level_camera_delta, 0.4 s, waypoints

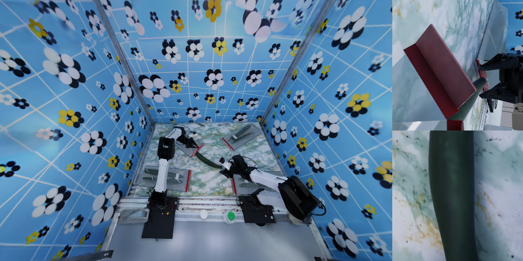R 169 875 354, -58 73 37, 54 0 84, 59. L -25 833 529, 87 36 -33, 29 -93 -24, 1. Camera 915, -3 76 65, 100 4 0

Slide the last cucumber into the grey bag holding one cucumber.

R489507514502500502495 L500500500500501500499
